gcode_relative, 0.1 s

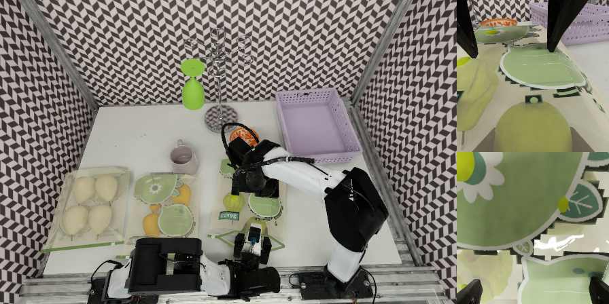R 264 -89 83, 6 -1 -100, -12 -99 0, 94. L 158 -87 41, 94 -25 -24, -26 -97 2, 60. Camera -88 -14 861, 55 0 -83, -2 -100 -2

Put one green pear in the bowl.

T1 G91 G1 X0.4 Y0.0 Z0.0
T2 G91 G1 X0.1 Y0.0 Z0.6 A0.0 B0.0 C0.0 S19.5
